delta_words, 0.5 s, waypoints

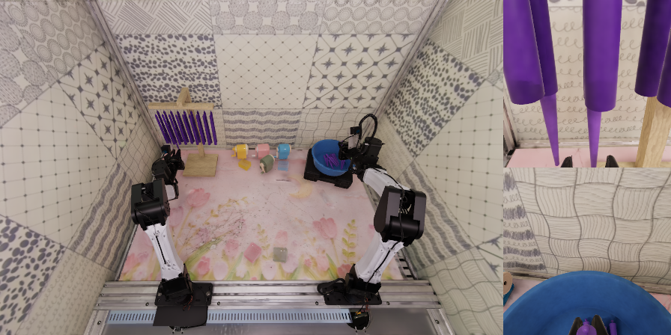R 419 665 689, -17 30 94, 98 1 18, 8. L -367 726 695, 1 -2 100, 100 1 -1, 22. Camera 881, 0 77 63, 100 0 0

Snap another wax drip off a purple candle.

R left 2 down 66 away 11 tipnear 14 tipright 3 close 8 L down 15 away 16 tipnear 2 tipright 1 close 1
